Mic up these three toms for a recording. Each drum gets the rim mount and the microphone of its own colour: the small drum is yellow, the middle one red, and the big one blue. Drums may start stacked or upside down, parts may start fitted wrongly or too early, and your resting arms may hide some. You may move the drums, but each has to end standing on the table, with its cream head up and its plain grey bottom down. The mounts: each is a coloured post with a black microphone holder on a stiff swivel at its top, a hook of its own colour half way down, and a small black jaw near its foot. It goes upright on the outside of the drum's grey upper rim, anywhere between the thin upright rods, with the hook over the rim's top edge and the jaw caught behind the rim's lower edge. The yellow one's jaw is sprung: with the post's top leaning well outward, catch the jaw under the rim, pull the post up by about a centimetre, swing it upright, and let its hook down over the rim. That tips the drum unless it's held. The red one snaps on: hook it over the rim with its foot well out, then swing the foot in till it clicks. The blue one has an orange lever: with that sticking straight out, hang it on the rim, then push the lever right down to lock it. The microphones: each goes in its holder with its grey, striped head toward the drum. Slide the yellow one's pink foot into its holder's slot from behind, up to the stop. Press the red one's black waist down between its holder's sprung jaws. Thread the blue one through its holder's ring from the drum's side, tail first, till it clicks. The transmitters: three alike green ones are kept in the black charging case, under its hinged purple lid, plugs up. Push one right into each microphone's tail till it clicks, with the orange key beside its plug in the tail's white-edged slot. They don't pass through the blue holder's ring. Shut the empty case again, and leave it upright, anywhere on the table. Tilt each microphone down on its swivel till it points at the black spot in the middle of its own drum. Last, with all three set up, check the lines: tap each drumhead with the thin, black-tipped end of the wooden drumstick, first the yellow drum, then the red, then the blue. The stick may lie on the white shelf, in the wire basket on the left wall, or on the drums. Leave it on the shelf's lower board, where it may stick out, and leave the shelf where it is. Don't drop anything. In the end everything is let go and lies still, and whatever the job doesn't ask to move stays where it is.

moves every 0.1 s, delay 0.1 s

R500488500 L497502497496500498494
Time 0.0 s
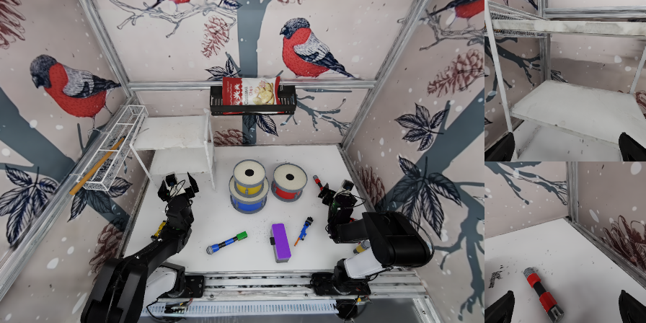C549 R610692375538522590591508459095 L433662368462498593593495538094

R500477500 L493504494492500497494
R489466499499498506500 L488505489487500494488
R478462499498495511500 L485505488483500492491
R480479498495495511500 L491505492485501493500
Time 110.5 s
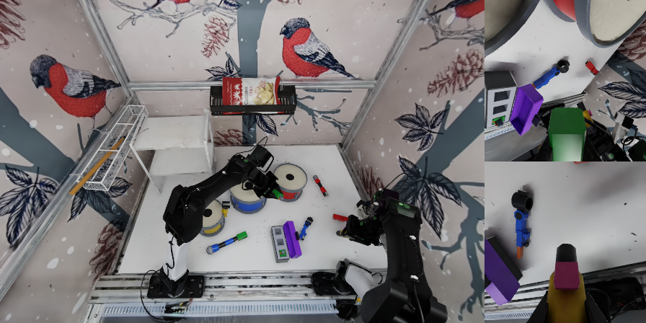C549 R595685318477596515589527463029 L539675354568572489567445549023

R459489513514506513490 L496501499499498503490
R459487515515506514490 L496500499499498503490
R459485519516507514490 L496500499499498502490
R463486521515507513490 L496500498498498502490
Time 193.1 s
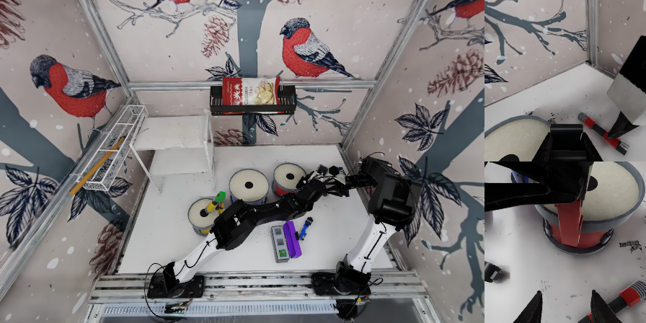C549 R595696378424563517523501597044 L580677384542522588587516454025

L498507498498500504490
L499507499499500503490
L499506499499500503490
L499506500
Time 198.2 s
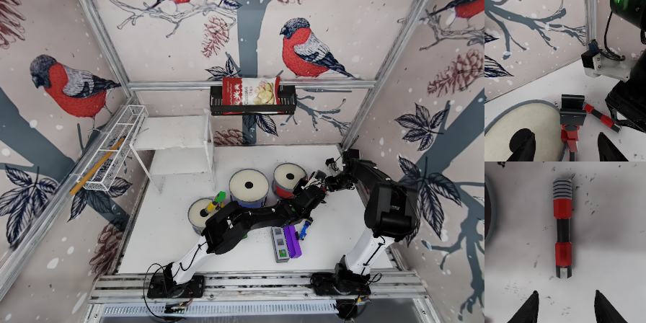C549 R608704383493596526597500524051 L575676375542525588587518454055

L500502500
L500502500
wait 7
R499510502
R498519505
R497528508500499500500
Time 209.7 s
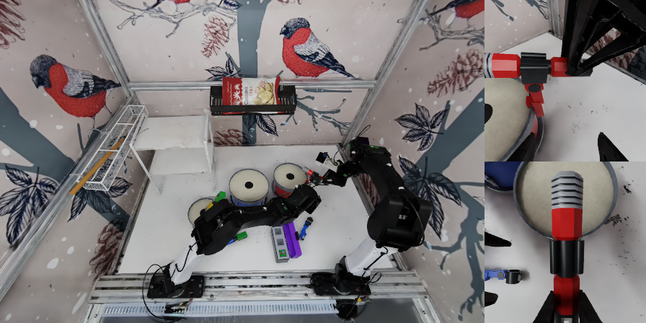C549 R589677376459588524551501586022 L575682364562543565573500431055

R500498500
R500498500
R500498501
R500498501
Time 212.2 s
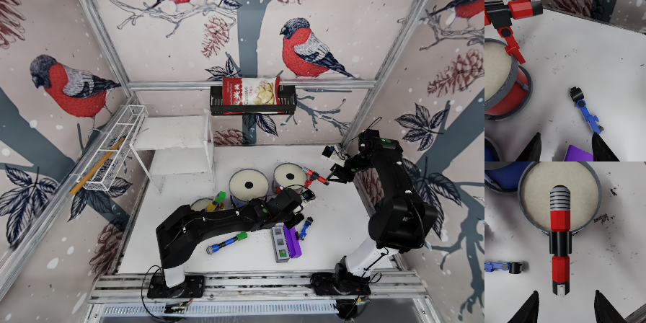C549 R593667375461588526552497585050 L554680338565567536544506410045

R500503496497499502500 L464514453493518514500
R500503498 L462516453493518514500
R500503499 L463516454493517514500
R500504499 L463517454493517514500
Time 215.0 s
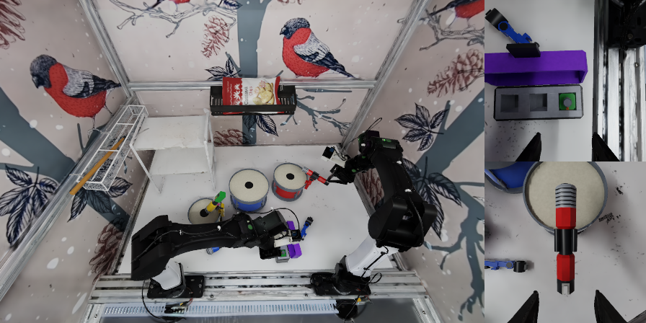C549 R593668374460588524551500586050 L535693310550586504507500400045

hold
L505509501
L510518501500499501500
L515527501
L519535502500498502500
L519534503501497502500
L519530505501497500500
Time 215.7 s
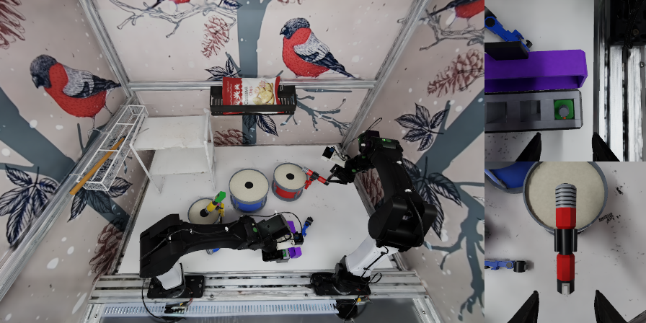C549 R593668374460588524551500586050 L537700309548588502506499400045

L517522506502496499500
L515518507502496498500
L511513506502496499500
L508510506502497499500
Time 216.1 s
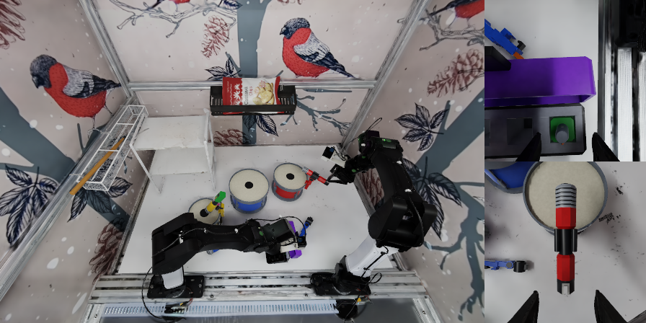C549 R593668374460588524551500586050 L541705309549587503506499400045

L505509505501497500460
L504508505501497500460
L503509505501497501477
L502509504500498501490
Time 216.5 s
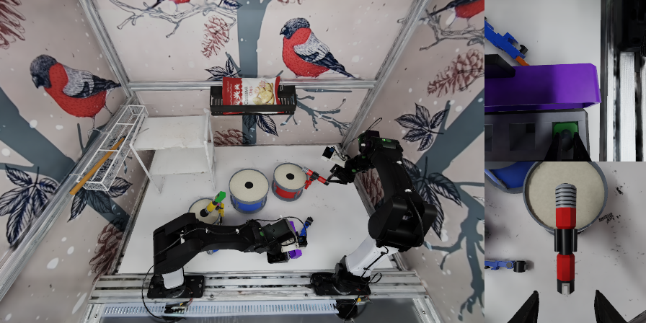C549 R593668374460588524551500586050 L542705309550587504507500400011

L502509503501498501490
L502509503501498501490
L502501503
L502493503
L502484503
L502475503
L503468503
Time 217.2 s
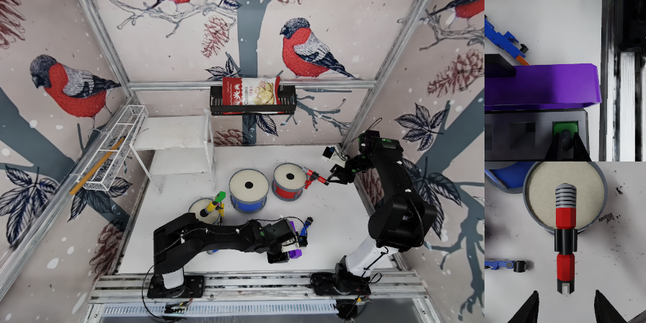C549 R593668374460588524551500586050 L542704309548588504508500400011

L502464503
L501469503
L501474503
L501479503
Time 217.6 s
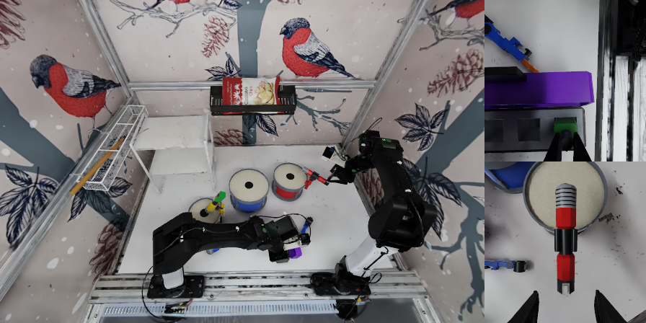C549 R593668374460588524551500586050 L542700310547588503508500400011

L502482503
L502484503
L502488503
L502494503
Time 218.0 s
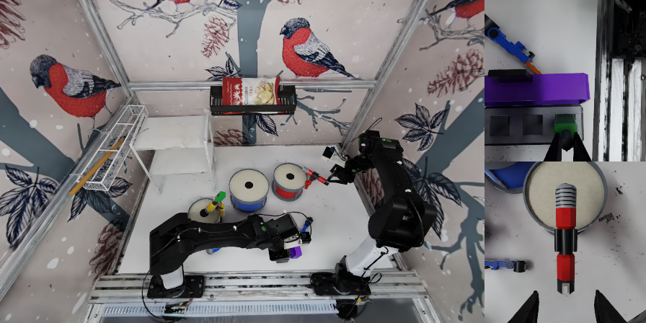C549 R593668374460588524551500586050 L542696310548588504508500400011

L502498503
L502499503
L503499502
L503499502
L503499502
L503499502
L503499501
L503499501
L502499501
L502499501
L502499501
L502500501
L502499500
L502500500
hold
L502499501
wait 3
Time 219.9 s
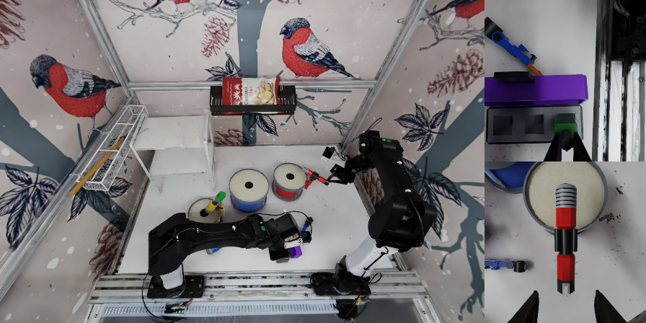C549 R593668374460588524551500586050 L543695310548587504509500400011

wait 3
L500504500
L500507500
L499511500
L498515500
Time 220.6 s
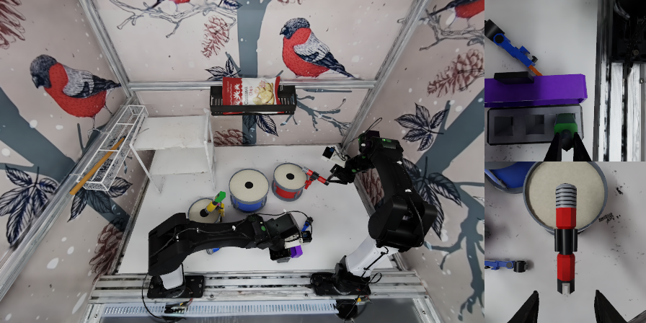C549 R593668374460588524551500586050 L544695310550586506509501400011

L496524498
L490533494497501505490
L485536492496501508490
L484537492495501509490
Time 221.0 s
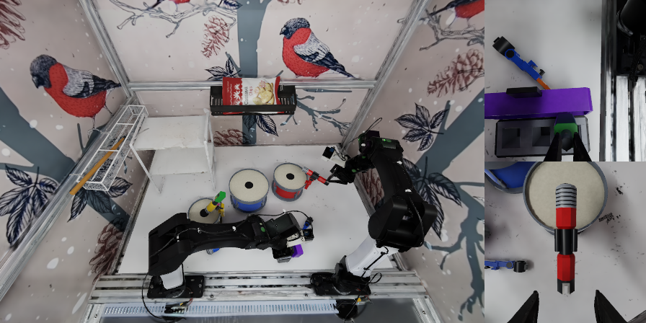C549 R593668374460588524551500586050 L547694312556582509510504401011

L482541491495501510490
L481544490495501511490
L479546489494502512490
L478546489494501513490
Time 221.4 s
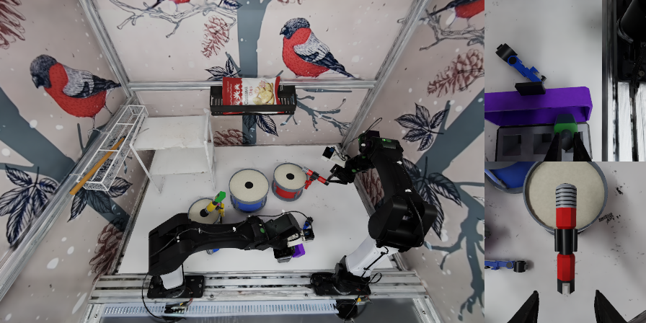C549 R593668374460588524551500586050 L549694313559580510510505401011

L476546489494501514490
L475546489494501515514
L474546489493501516513
L473546489493501516511
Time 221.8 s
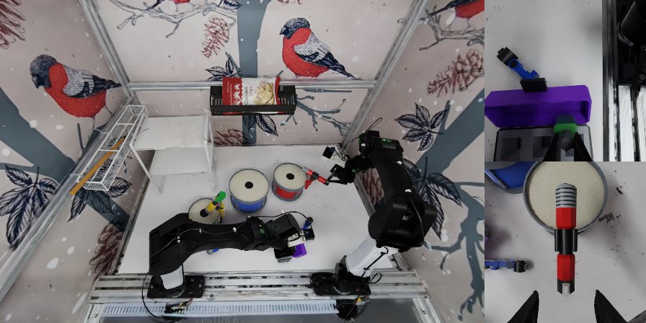C549 R593668374460588524551500586050 L549696313559580510510505401023

L475537488494502514500
L474536488494502515500
L473536488493501515500
L473538488493501516500
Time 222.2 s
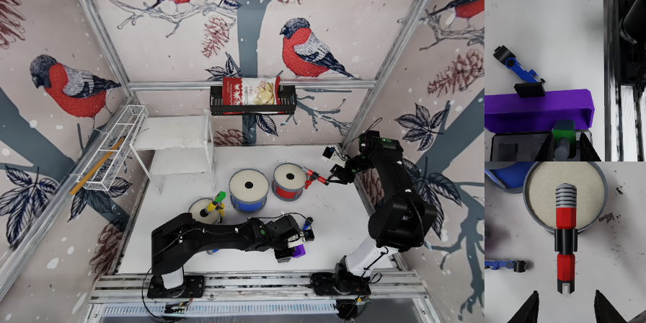C549 R593668374460588524551500586050 L550696313560579510510505401023

L473540488493501516500
L474542489494501516500
L473543489494501516500
L472543488493501517500
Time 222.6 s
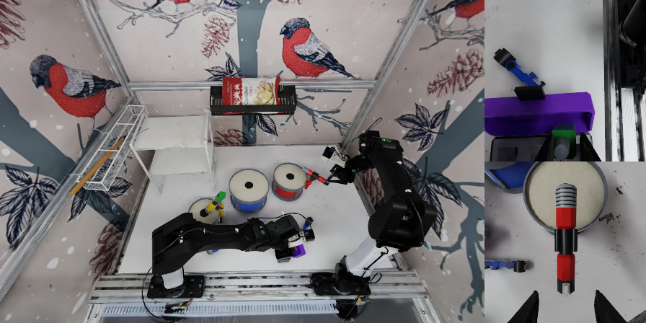C549 R593668374460588524551500586050 L551696313562578511510506401023

L469543488493501518500
L468543487493501519477
L468543487493501519477
L467544487492501520483
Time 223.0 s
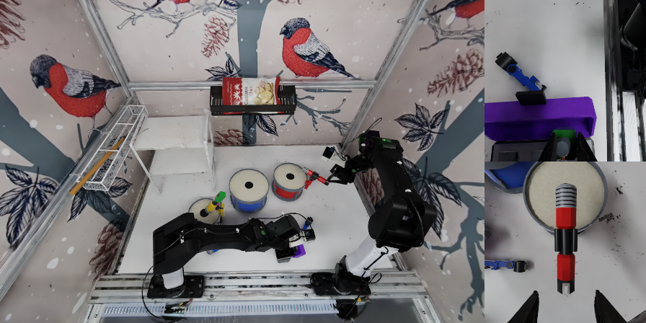C549 R593668374460588524551500586050 L552696313563577511510506401018

L467544487492501520483
L467544487492501520483
L467544486492501520490
L467544487492501520490
L467544487492501520490
L467544486492501520490
L467544486492501520490
L467544487493501520490
L467544487493501520490
L467544487492501520490
L467544487492501520490
L470540489493501518490
L473536489494501516490
L476532490494501514490
L479528491495501513490
L482525493496500511490
L485521494496500509490
L485521494496500509490
L485521494496500509490
L485521494496501509514
L485521494496500509500
L485521494497501509500
L485521494497500509490
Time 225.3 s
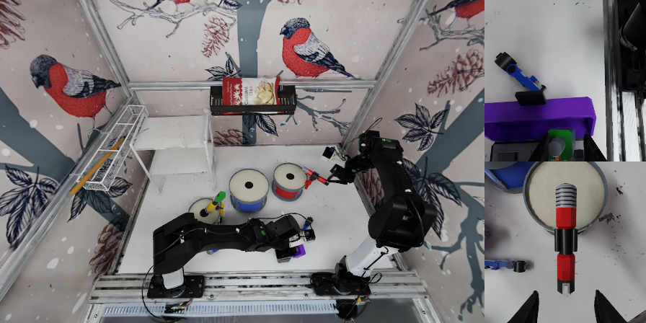C549 R593668374460588524551500586050 L552696313563577511510506401030

L485520494497500509490
L485520494497500509494
L485520494496500509500
L485520494496500509500
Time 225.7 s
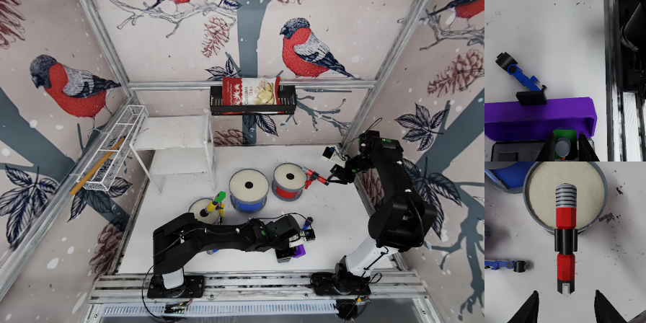C549 R593668374460588524551500586050 L552696314563577511510506401021

L485520494496500509500
L485520494493501509500
L485520494490501509500
L485519493487501509500
L485519493486501509500
L485519493488501510500
L485518493490500510500
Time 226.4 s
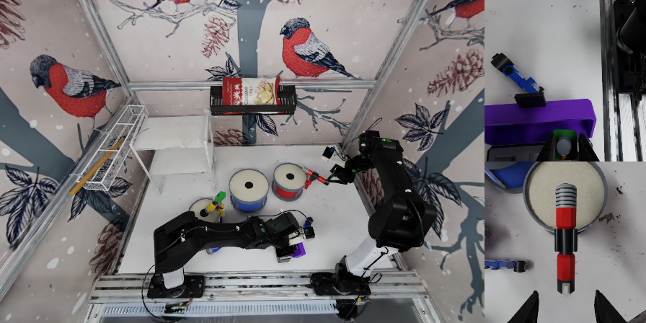C549 R593668374460588524551500586050 L552696314565576505509499400021

L484519494492500510480
L484519494493500510480
L484519493494501510490
L484519494494500510490
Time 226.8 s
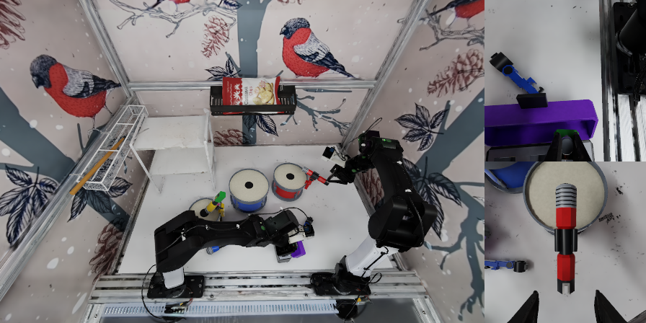C549 R593668374460588524551500586050 L552696314565576504509498400011

L484519494494500510490
L484519494494500510490
L484519494494500510490
L484519494494500510490
L484519493494500510490
L484519494494500510490
L484519494494500511490
L484519494494500510490
L484519494494500510490
L484519493494500510490
L484519493495500510490
L484519493495500510490
R495501494505500500500 L490513496496500507490
R489501488509500500500 L495507498498500504490
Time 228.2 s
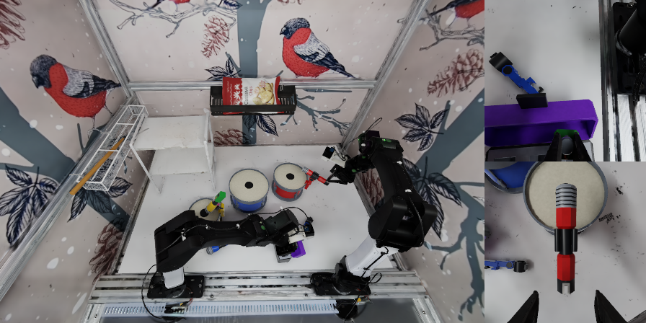C549 R593668373460588524551500586050 L552696314565576504509497400011

R480499479517499500500 L495498499499500503490
R475492480525499500500 L495490500499500501490
R478490491522499500500 L495489500
R479489497523499501500 L487477498498498501490
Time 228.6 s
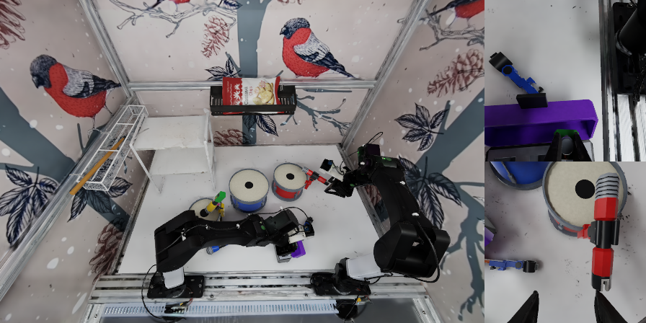C549 R587670360461585535550488586050 L552696314565576504509497400011

R479491500523499502500 L479465497496496501490
R478497495520499502500 L476460497496495500490
R475491491524499502500 L470460496493491497490
R474487491527499502500 L466463495490486494490
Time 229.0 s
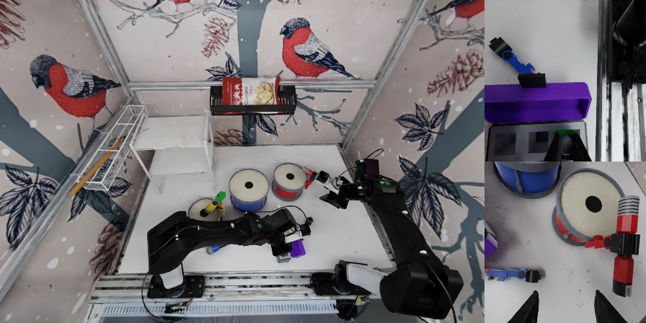C549 R580670355460577549548473583050 L545692313560580503514493401011

R480490496522500501500 L472470496491488494490
R480488496523501501500 L475473497489486493490
R479488496525502501500 L479474498487484492490
R483492497521502501500 L484477498489487492490
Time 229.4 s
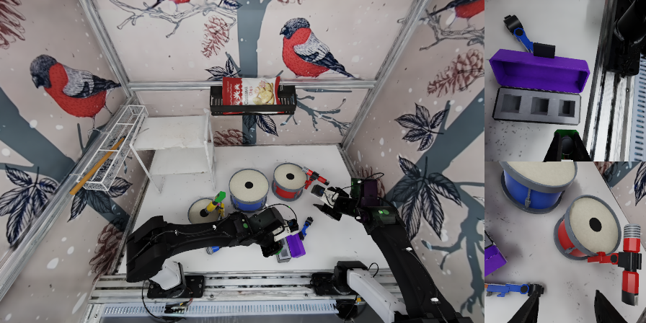C549 R572672347457566561545457578050 L534690311559580504528483406011

R484489504521504502500 L484474499488485491490
R483487514521505502500 L485473499487484491490
R487493515515505502500 L481474501484481491490
R495487516512506503500 L481474502483480491490
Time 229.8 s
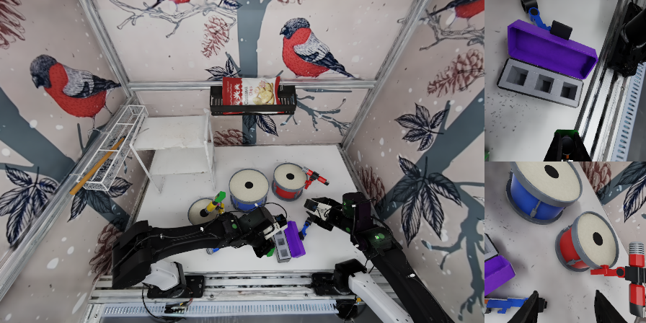C549 R564674342454558567541446574050 L527688311560580504544472415011

R503479519511508504500 L484475504482480490490
R501480517510505504500 L486477504482480491490
R500483514508504503500 L489478505482480491490
R499485512507503503500 L492477506482480491490
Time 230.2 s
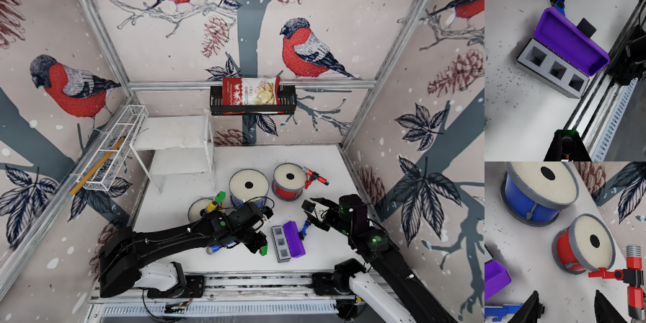C549 R565672344457554572545443569050 L521686313561579504560457433011

R499487510506502503500 L495478508482480491490
R499489508505501502500 L497478510482480491490
R499493505503500501500 L501478512482481491490
R499496503 L505476514483481490490
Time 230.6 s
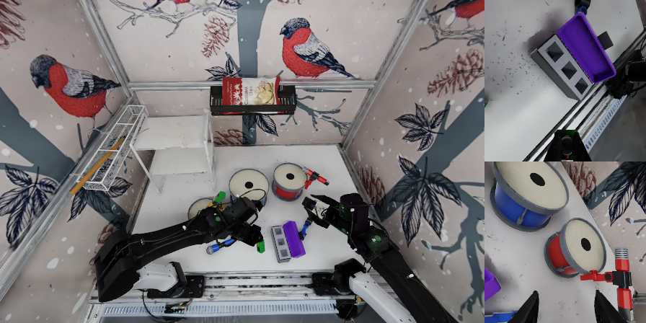C549 R565669347457550575547441566050 L517686317562579504572446457011

R500498501 L510475518483481490490
L515473521483481490490
L520471525483480490490
L522470526484480489490
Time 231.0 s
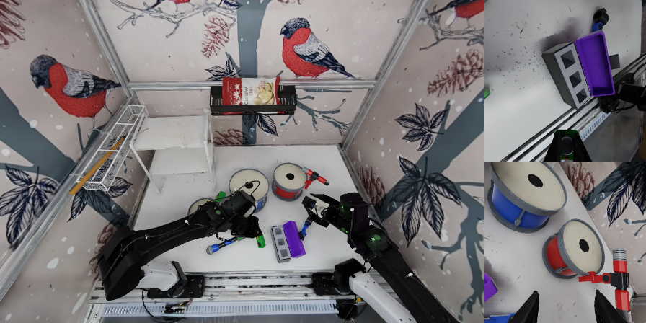C549 R565669347457550576548441565050 L518686322562578503578439484011

R499498499 L525471527484481489490
R499498499 L527472529484481489490
R499498499 L532472533484480489490
R499498499 L534471535484480489490
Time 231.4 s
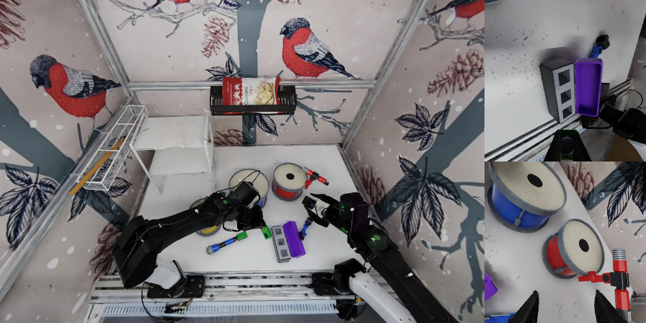C549 R565669347457550576548441565050 L523685331562578503577438513011

R499498499 L537470537485480488490
L538469538485480488490
L530470528490486489490
L531471528491487489490
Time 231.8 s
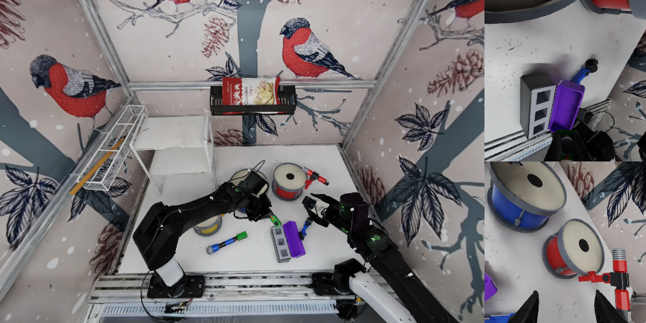C549 R565669347457550576548441565051 L532685341564577503570440538011

L533471529490487490490
L532472528491488490490
L531474528491488491490
L527475524491489492490
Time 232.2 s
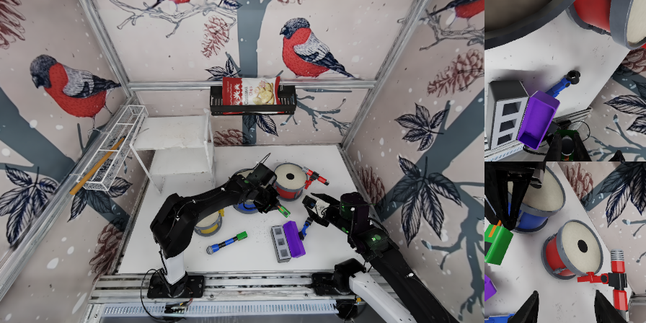C549 R565669347457549576548441565051 L540684349566575505563442553011

L528474524492491492490
L525475521494492492490
L518476515495494493490
L515476511496495493490
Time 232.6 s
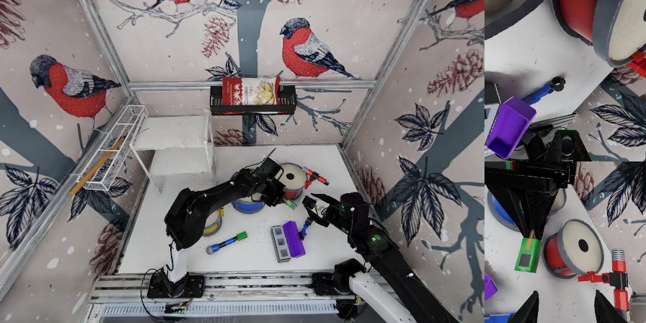C549 R565669347457550576547441565051 L547683355567574505556446563011

L514476510497497493490
L514476510498497493490
L514476510499498493490
L513476509499498494490
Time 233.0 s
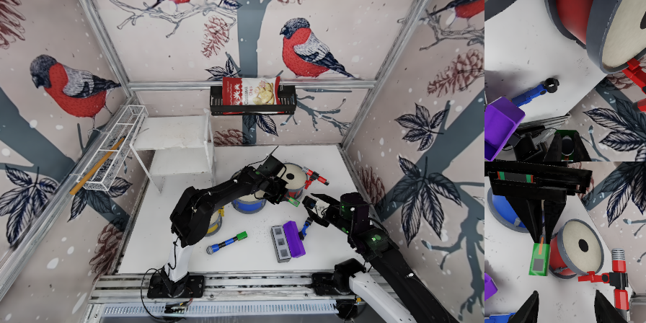C549 R565669347457550576547441565051 L549683357567574505553448567011

L513476509499499494490
L513476509499499494490
L510477506500499494490
L508478504501500494490
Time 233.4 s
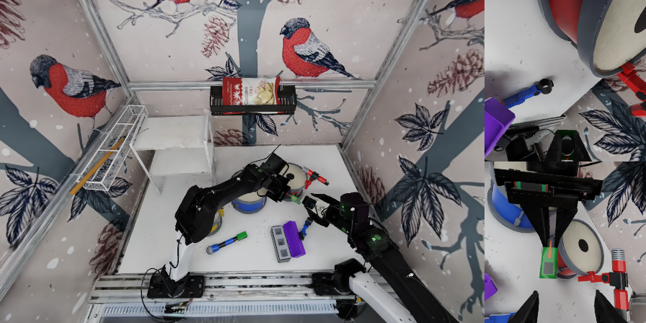C549 R565669347457550576547441565051 L552683360567574505551449569011

L506478503501500494490
L506477503502501494490
L506477503502501494490
L506477503502501494490
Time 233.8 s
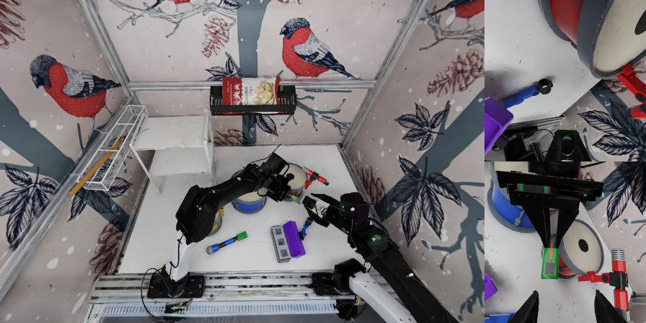C549 R565669347457550576547441565051 L552683360567574505551449570011

L506479503502501494490
L504484502501501495490
L502489501501500497490
L501492501
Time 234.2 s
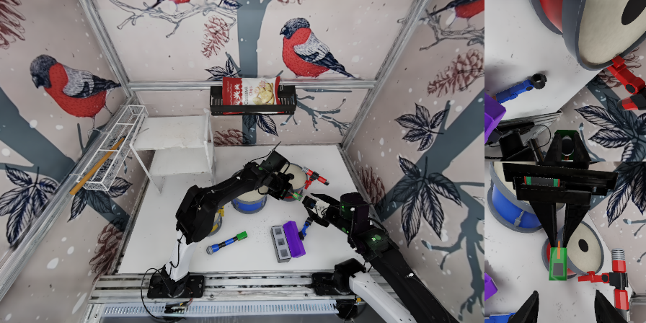C549 R565669347457550576547441565051 L553679360570572505549448570011

L501493501
L501493501
L501493501
L501493501
L501493500
L500494500
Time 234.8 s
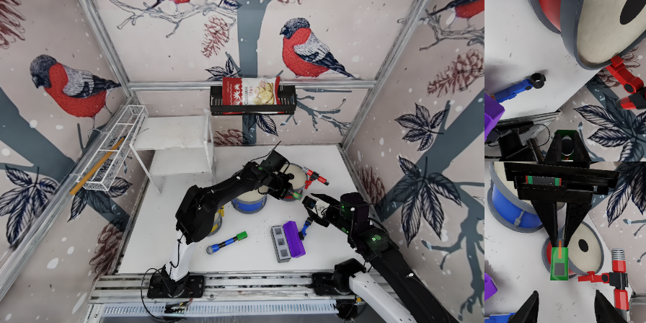C549 R565669347457550576547441565051 L553679361570571505549447570011

L500495500
L500495500
L500496499
L500498499
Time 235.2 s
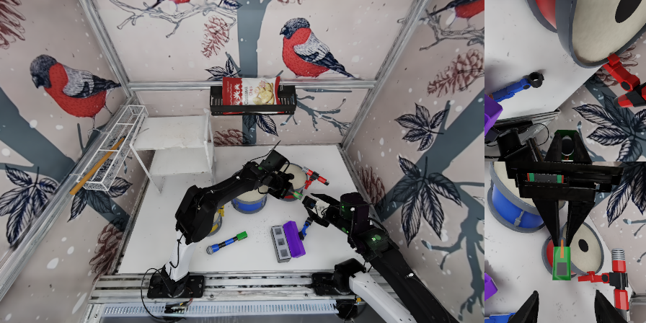C549 R565669347457550576547441565051 L553678361571571506548446569011

hold
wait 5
R496506507500500501500
R492512514499500502500 L499502501
R489517521499499503500 L499502501
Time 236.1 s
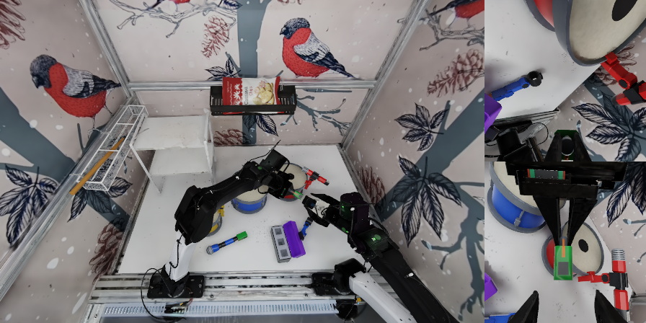C549 R565669348457550576547441565051 L553677361571570506548446569011

R488520521498499503500
R490519517499499503500
R491514514500500503500
R493512512501500503500
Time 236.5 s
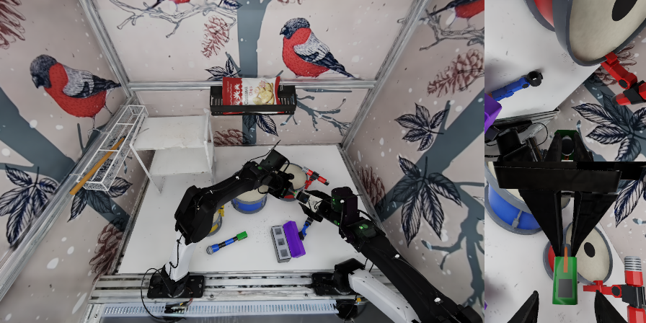C549 R562675354456553573547444568051 L553677361571570506548446569011

R494510510501500503500
R494512508
R496511504
R496512504
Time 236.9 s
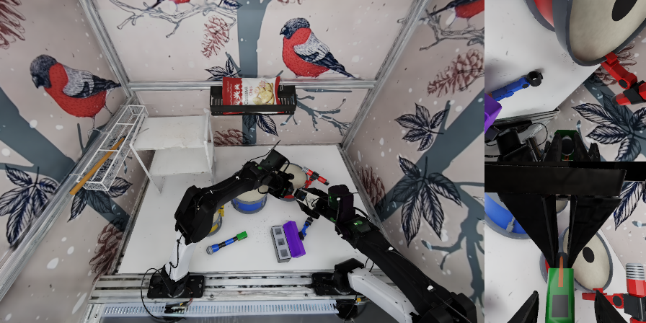C549 R560675357455551574547443568051 L553677361571570506548446569011

R495513504
R494515505
R495514502
R497512500
